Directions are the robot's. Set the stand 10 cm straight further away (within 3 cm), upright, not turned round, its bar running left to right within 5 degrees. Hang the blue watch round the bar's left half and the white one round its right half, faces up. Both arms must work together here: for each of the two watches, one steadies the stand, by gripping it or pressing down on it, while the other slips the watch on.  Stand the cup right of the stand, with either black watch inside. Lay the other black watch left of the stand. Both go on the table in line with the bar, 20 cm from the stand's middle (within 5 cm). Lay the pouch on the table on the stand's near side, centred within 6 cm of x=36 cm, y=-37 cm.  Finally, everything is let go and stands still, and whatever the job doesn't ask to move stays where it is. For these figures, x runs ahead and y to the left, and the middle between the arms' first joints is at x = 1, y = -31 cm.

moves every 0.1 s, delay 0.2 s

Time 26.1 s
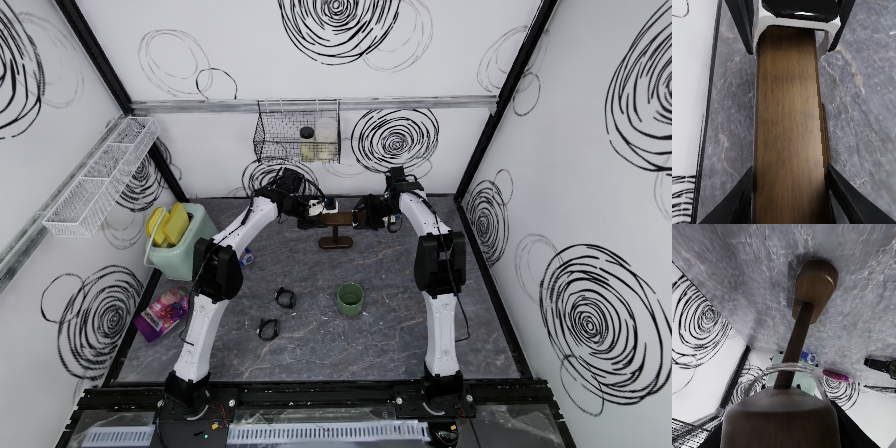C550 R514687410428567520503531405059 L492690411565571525502532405046

R500501501500501499533
R500501501500501499519
hold
hold
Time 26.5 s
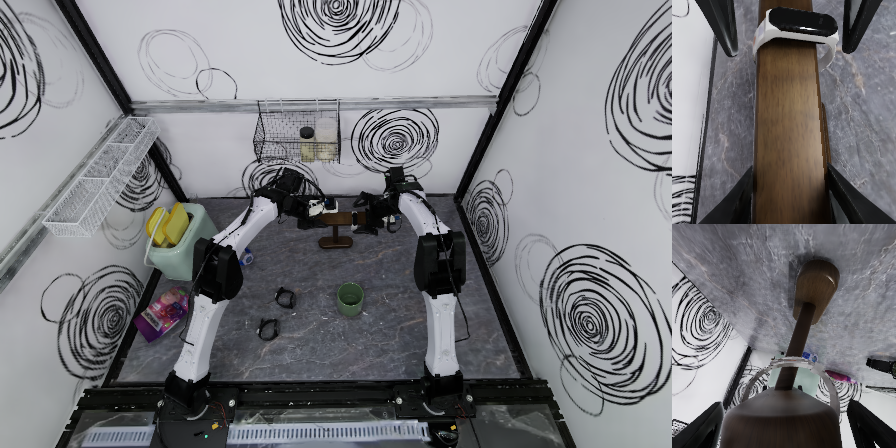C550 R514688411429567521502531405091 L492690411565571526502532405046

hold
R506502499
R512503497
R520503500
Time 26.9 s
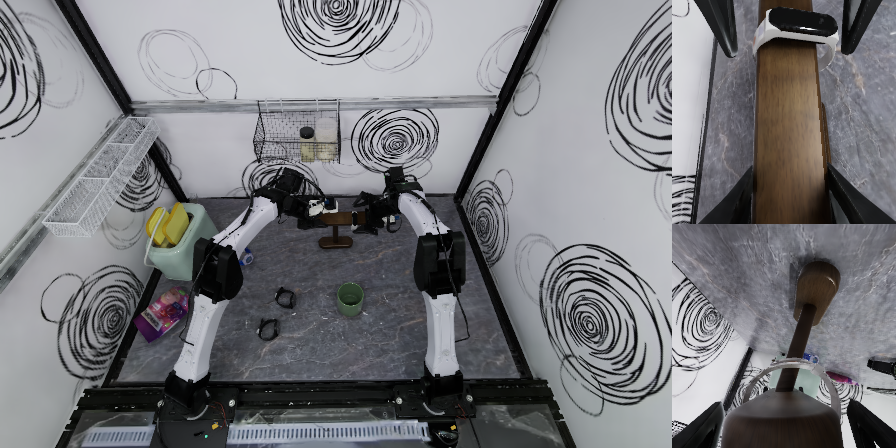C550 R514688411429567521501531405091 L492690411565571526502532405046

R526501503
R526500505
R521500504
R510500503501497502500
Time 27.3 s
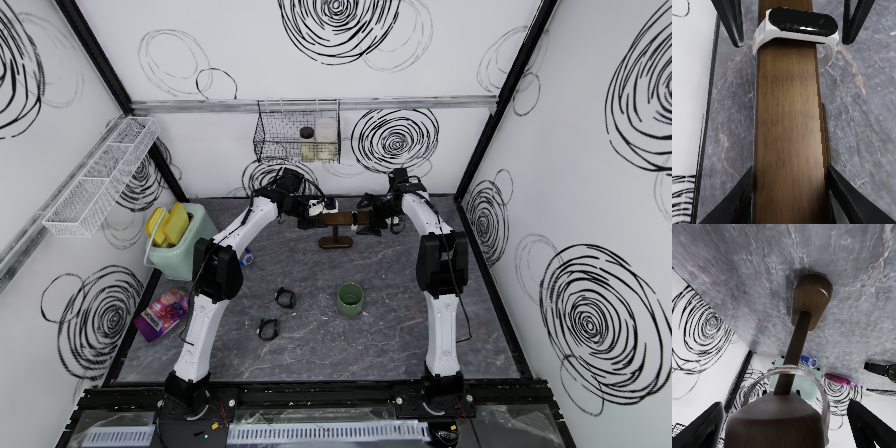C550 R520689411430568522500531405091 L492690411565571526502532405046

R503503501500497502500
R500505500499497502500
R500506500498497502500
R500506500498498502500
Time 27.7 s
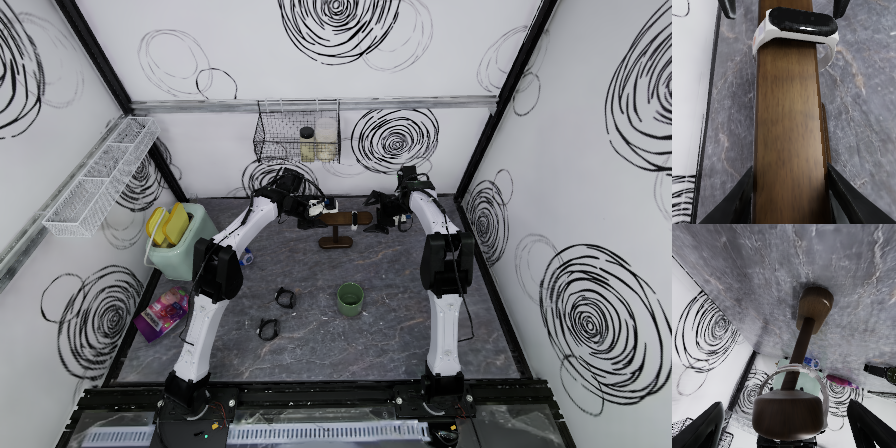C550 R523687412430568524500533406091 L492690411565571526502532405046

R500506501498498502500
R500509501498498501500
R500509501
R500507500
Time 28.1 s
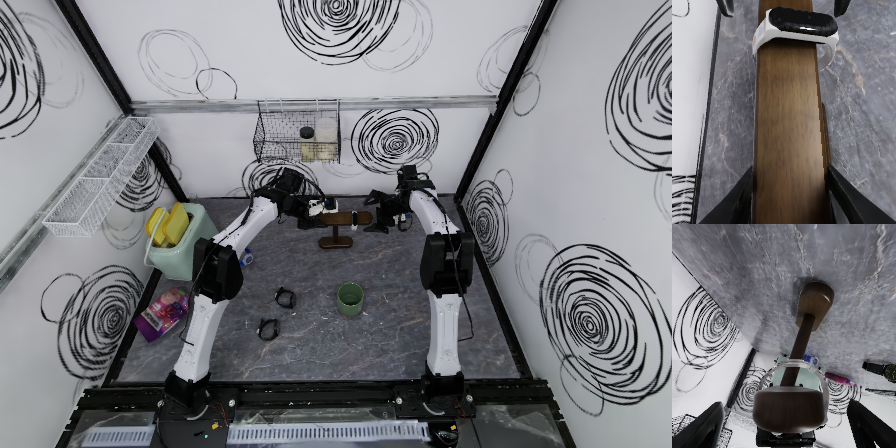C550 R523687412429567522501533406091 L492690411565571526502532405046

R500502500
R501499500
R501498501
hold
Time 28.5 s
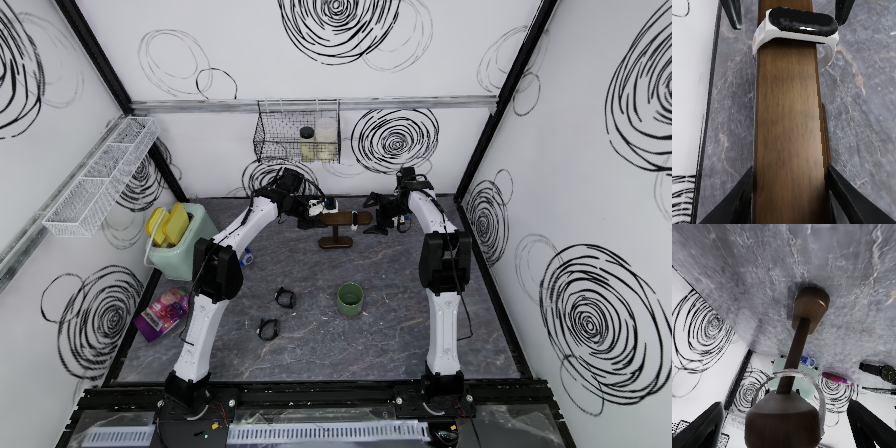C550 R523689412429567520502531405091 L492690411565571526502532405046

hold
L500500500500499500540
L500500500500499500540
L500499500500500500536
L501491501502501498505
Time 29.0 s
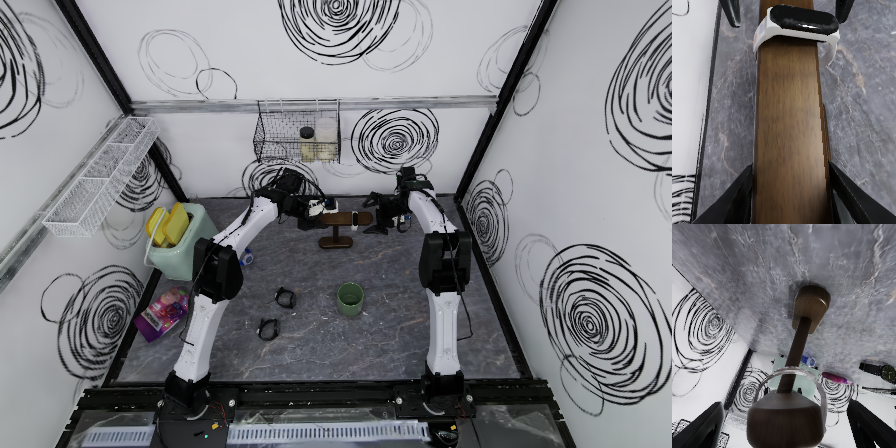C550 R523689412429567520502531405091 L491692411564573525502531405083

L502488501502501498500
L502488501502501498500
L502488501502501498500
L502490500
